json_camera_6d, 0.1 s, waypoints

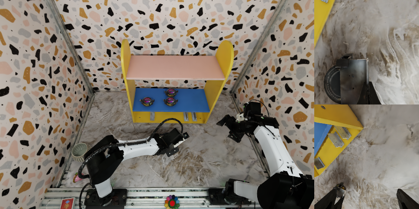R 359 134 792, -26 24 94, 68 74 0, 88. L 86 231 849, 30 22 93, 47 81 -34, 2. Camera 880, 1 -64 -77
{"right": {"position": [0.359, 0.134, 0.792], "rotation": [0.690, -0.632, 0.353, 0.676, 0.737, -0.002], "gripper": 0.088}, "left": {"position": [0.086, 0.231, 0.849], "rotation": [0.831, -0.538, -0.145, 0.467, 0.814, -0.344], "gripper": 0.002}}

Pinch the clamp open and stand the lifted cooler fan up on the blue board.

{"right": {"position": [0.327, 0.135, 0.779], "rotation": [0.699, -0.579, 0.420, 0.661, 0.747, -0.070], "gripper": 0.095}, "left": {"position": [0.094, 0.209, 0.829], "rotation": [0.852, -0.329, -0.407, 0.303, 0.944, -0.129], "gripper": 0.000}}
